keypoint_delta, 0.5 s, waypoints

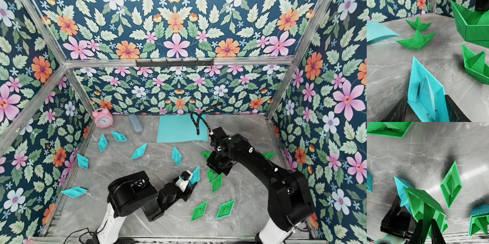R 112 787 374, -23 97 2, 80 20 -56, 10. L 14 878 368, 67 32 67, 71 0 -70, 49. Camera 910, -2 76 65, 100 3 0

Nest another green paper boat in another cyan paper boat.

R501499498503502497496500502 L507507501502493498512493494
